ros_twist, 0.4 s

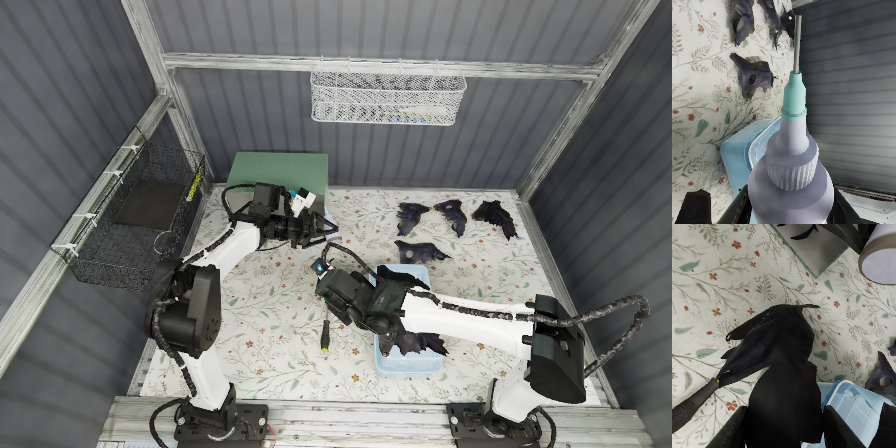R 255 30 163, 65 19 -73, 62 -69 37, 46. L 395 65 203, 14 -92 -37, -16 -39 91, 43. Camera -114 58 877, 62 -1 -78, -1 -100 1

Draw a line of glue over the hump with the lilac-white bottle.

right_twist: {linear: {x: 0.007, y: -0.048, z: 0.031}, angular: {x: -0.06, y: 0.34, z: 0.31}}
right_gripper: {position: 0.035}
left_twist: {linear: {x: 0.023, y: 0.002, z: -0.039}, angular: {x: 0.08, y: -0.60, z: -0.08}}
left_gripper: {position: 0.038}
